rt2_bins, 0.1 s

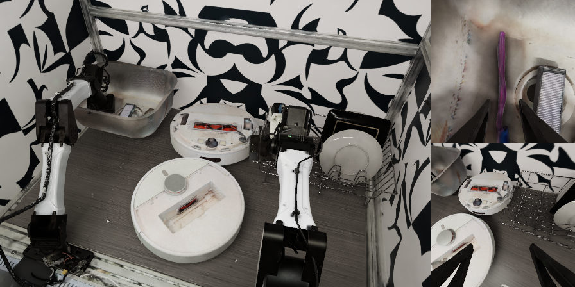R 370 -212 259, 64 34 -69, 38 -92 -11, 90. L 582 491 62, 47 17 -87, 34 -94 0, 44. Camera -285 -271 892, 68 23 -69, 31 -95 0

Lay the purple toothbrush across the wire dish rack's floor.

0 128 128 128 128 128 128 0 129 128 126 128 129 128 133
